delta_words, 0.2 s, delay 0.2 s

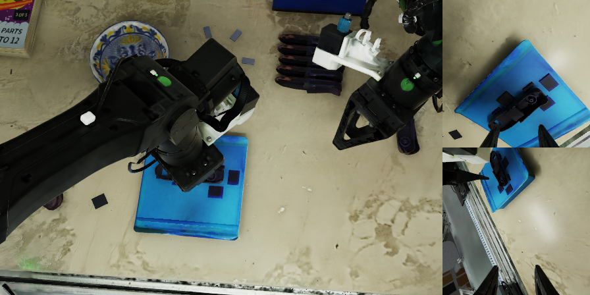R 134 721 250, -56 76 -34, 51 64 58, 39. L -74 788 231, 7 100 -1, 63 -5 -78, 40. Camera 860, -4 95 31, 100 4 0

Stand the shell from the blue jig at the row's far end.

R right 0 close 1 L right 3 up 5 away 1 tipaway 2 cw 23 open 1
